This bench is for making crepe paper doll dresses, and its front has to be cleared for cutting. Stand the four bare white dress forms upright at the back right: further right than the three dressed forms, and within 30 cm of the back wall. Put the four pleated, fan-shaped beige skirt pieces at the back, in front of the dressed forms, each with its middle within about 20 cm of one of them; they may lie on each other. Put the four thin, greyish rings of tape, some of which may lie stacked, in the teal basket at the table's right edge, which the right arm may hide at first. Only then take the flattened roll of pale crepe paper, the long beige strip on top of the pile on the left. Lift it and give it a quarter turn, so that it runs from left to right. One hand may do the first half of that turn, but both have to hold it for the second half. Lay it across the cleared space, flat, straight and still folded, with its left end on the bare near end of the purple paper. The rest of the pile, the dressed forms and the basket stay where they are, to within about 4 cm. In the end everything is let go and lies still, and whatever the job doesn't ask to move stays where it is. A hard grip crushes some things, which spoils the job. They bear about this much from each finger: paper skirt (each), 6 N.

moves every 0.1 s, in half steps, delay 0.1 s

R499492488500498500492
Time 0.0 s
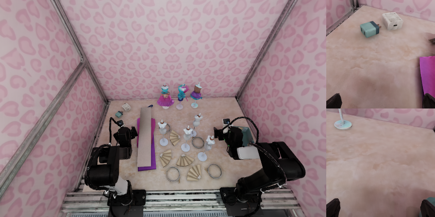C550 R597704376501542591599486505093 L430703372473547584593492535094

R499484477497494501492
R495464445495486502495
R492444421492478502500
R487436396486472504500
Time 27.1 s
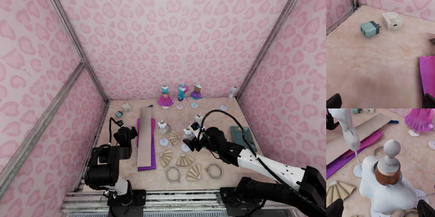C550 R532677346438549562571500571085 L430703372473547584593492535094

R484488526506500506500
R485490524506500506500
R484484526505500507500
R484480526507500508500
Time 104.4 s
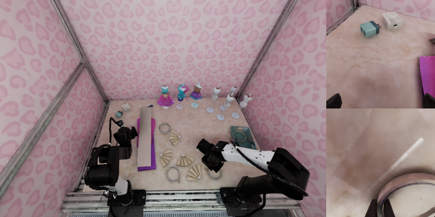C550 R566719313506600504566499425006 L430703372473547584593492535094

R500500500500500500495
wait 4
R500482500
R500464500
R505424503
R507388508
R531400523502502501495
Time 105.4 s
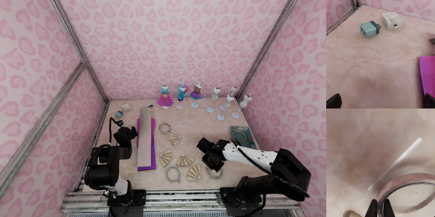C550 R565712314505600505566501425006 L430703372473547584593492535094

R559434529499504497495
R580468529495502493495
R578480532494498494495
R570478544499496497495
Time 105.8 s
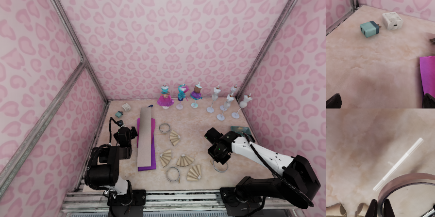C550 R577705321506600503560499420006 L430703372473547584593492535094

R568476552
R545480540502492501495
R546484541500492500495
R551484545500494500495
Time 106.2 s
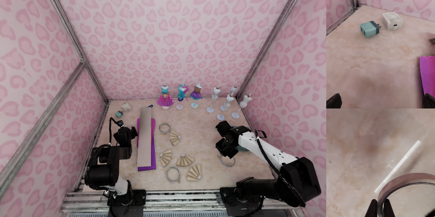C550 R586704327506600503559499419006 L430703372473547584593492535094

R561482555
R545484544
R544484546504494502495
R550484551504496502495
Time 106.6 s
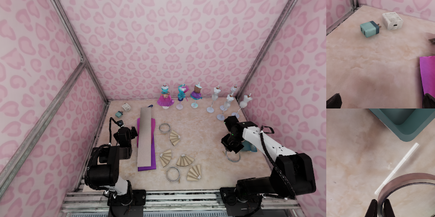C550 R595703333506600502558498418006 L430703372473547584593492535094

R562482562504500500495
R546484549
R546486549504496500495
R553484553
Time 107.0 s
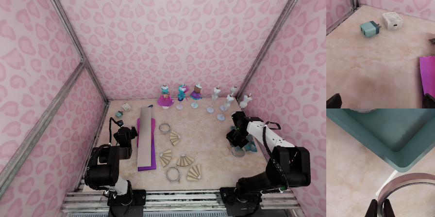C550 R604702340505600501556498417006 L430703372473547584593492535094

R565482564504500500495
R548484550
R545488547504498500495
R552488548503498499495
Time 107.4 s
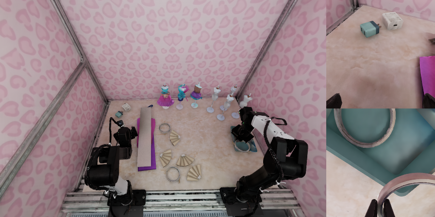C550 R614701348505600502554499416006 L430703372473547584593492535094

R562488558502500501495
R552510548
R531528530
R509526516502498501495
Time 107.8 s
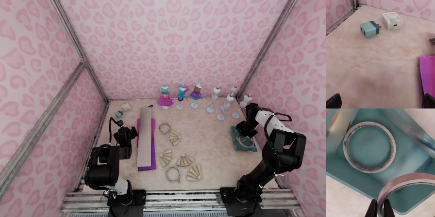C550 R623704354505600501552498415006 L430703372473547584593492535094

R502530513
R499534511
R499536511
R500534513
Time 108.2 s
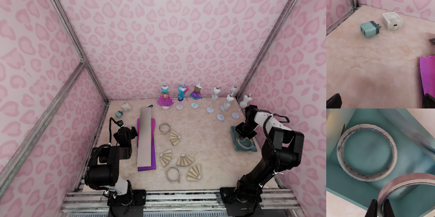C550 R622708354505600501553498415006 L430703372473547584593492535094

R501522514
R500518513
R501516512
R499520511
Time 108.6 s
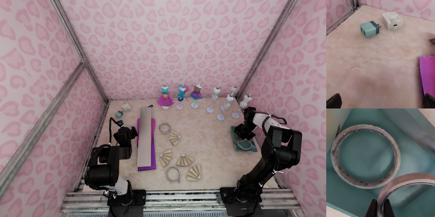C550 R623711354505600502553499415006 L430703372473547584593492535094

R498522508
R498522508
R500514509
R500508509
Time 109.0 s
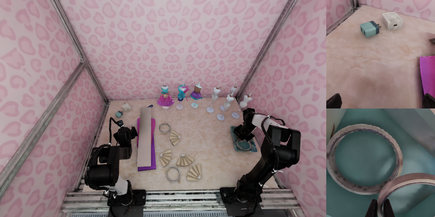C550 R623714354505600502553499415006 L430703372473547584593492535094

R500504509
R499504506
R499504506
R497504505
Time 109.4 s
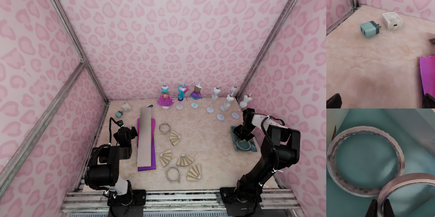C550 R623714355505600503553499415006 L430703372473547584593492535094

R498502504
hold
hold
hold
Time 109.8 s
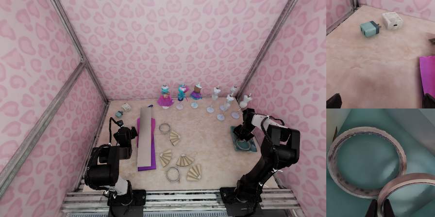C550 R623714355505600503553500415006 L430703372473547584593492535094

hold
R499500502500500500517
R500500500500500500517
R500500500500500500513
hold
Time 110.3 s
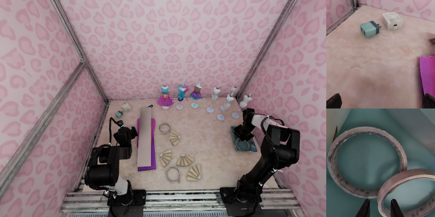C550 R622715355505600503553500415022 L430703372473547584593492535094

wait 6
R500478500
R500454500
R482426504503494499500
R465402511505488498500
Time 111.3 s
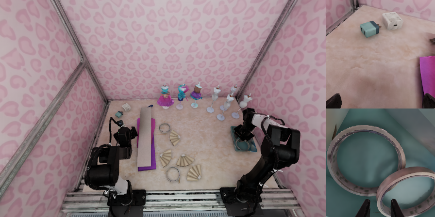C550 R622712355505600502553499415022 L430703372473547584593492535094

R439418513508480498500
R418442513508474498500
R409470508506472497500
R434482505504482497500
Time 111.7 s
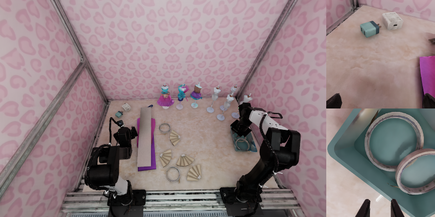C550 R611704359505600506564502424022 L430703372473547584593492535094

R437484507506482497516
R435484511509482496516
R422484515512478495509
R436486514512482495500
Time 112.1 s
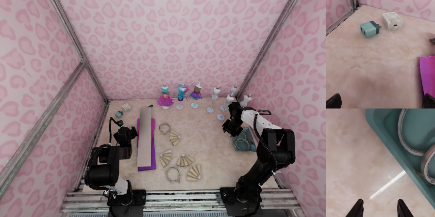C550 R597704361504600508575503434037 L430703372473547584593492535094

R441486516512484495500
R440488520512482495500
R429488523513480493500
R438488523512482495500
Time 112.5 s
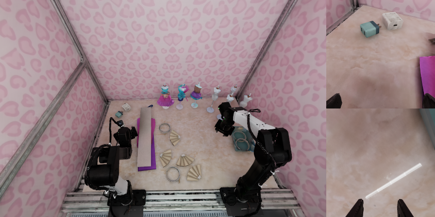C550 R587704361503599511582504442037 L430703372473547584593492535094

R438490528512482495500
R435490533513482493500
R424490537513478493500
R434490531512482495500
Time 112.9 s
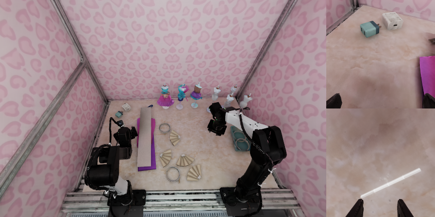C550 R576705364503599513588503453037 L430703372473547584593492535094

R437490530514482496500
R434490531514480496500
R420490535514476494500
R432490530512480495500
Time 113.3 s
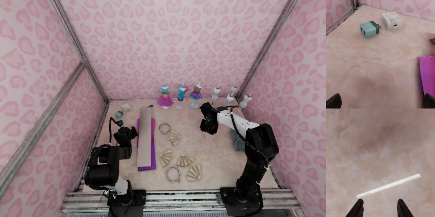C550 R564705366502599517593504464037 L430703372473547584593492535094

R434490531512480495500
R432490530512478495500
R419490534514474494500
R432490525512476495500
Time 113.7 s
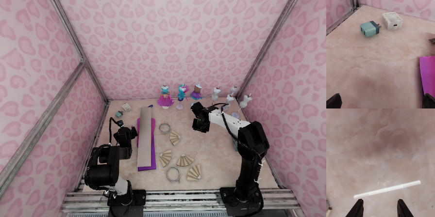C550 R553705370500598521597505475037 L430703372473547584593492535094

R433492523512476495500
R433490528512476495500
R418490531512472495500
R431492522510476494500
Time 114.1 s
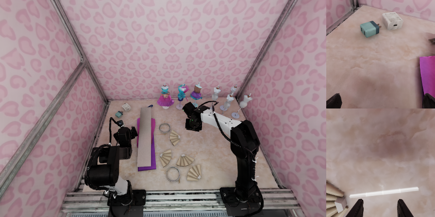C550 R541706373498597524599505488037 L430703372473547584593492535094

R433494519510476494500
R433494519510476494500
R421492526510472494500
R435492520510476494500
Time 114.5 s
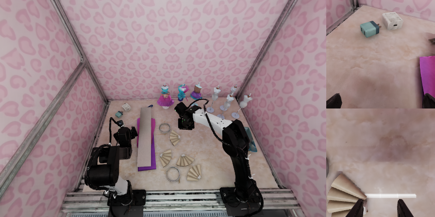C550 R527706377495596527600505503037 L430703372473547584593492535094

R440494515508478493500
R450494514508480493500
R449492518508482493500
R454496514508482493500
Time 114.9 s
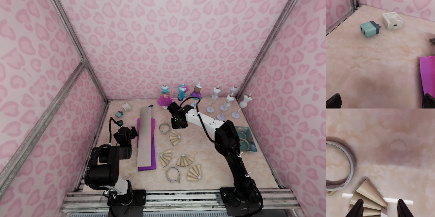C550 R519707379493595529599504512037 L430703372473547584593492535094

R463496510506484494500
R472494506506488494500
R477494506506490494500
R479494505505492496500
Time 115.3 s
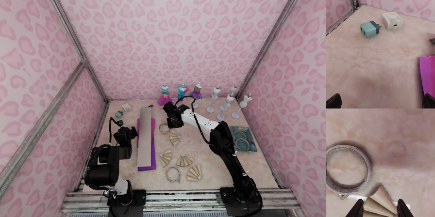C550 R513707380492595530598502519037 L430703372473547584593492535094

R478494507505492496500
R481496506505492496500
R481496506505492496500
R485496503505494496500
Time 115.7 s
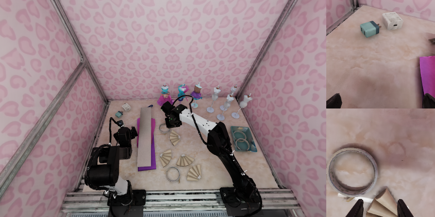C550 R511707381492595530598502521037 L430703372473547584593492535094

R487496502505494496500
R495494502505496496500
R496494503
R495494504
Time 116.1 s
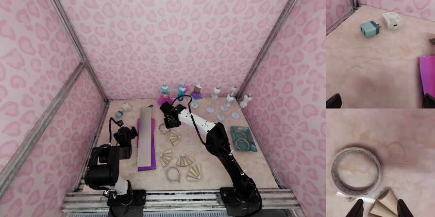C550 R510707381492595530597501523037 L430703372473547584593492535094

R495494504
R495494504
hold
hold
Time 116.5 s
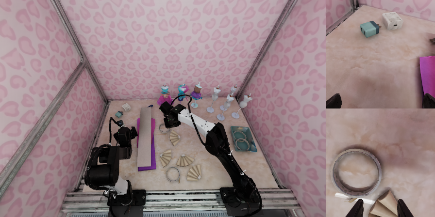C550 R509706381492595531597500524037 L430703372473547584593492535094

hold
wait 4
R496520507
R495536513
R493546517
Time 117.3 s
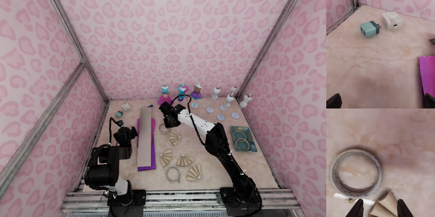C550 R509708381493595531597499524037 L430703372473547584593492535094

R494544520
R496534520
R497526519
R498522517
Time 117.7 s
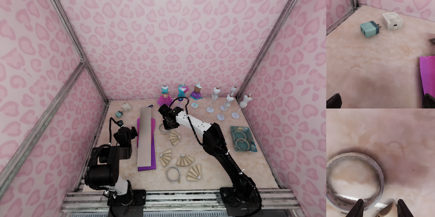C550 R508714383494595531597498525037 L430703372473547584593492535094

R498520517
R499520515
R499522515
R501520514
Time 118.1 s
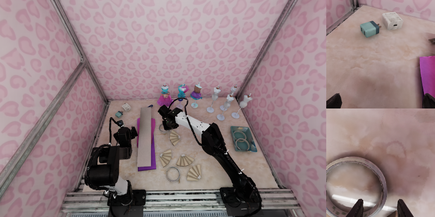C550 R507717383494595531597498525037 L430703372473547584593492535094

R501512514
R501504514
R502500513
R504500514
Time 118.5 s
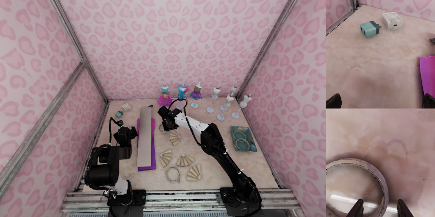C550 R507719384494595531597498525037 L430703372473547584593492535094

R504500514
R505500512
R504500509
R500502504
hold
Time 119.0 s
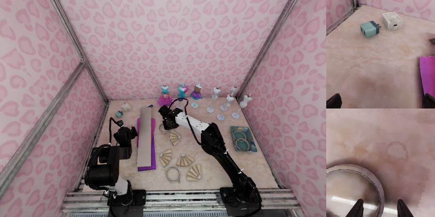C550 R508718386493594532597499524037 L430703372473547584593492535094

R497502496
R498504495
R498504495
R500504496
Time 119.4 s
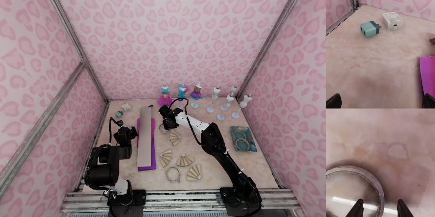C550 R508718386492594532597500524037 L430703372473547584593492535094

R502502496
R502502496
hold
hold
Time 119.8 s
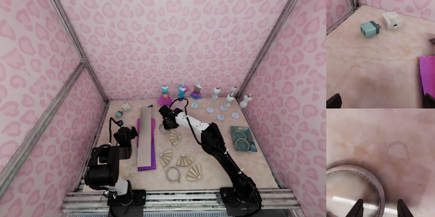C550 R508719386492595532597500524037 L430703372473547584593492535094

R503500499500500500463
R502500501500500500463
R500496500500500500484
R500496500500500500494
